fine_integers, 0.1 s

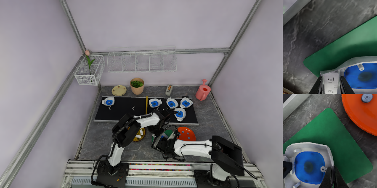R 188 -43 29, 55 -8 -83, -52 -81 -27, 5. L 246 42 25, -2 2 -100, -56 -83 0, 27. Camera -100 89 894, 64 8 -76, 9 -100 -3
18847,-4291,2855,-27617,9200,-8707,459,24581,4246,2509,-29959,9110,409,2687

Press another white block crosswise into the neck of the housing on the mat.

18853,-4275,2863,-27611,9201,-8706,0,24778,3994,3186,-29961,9110,408,2112
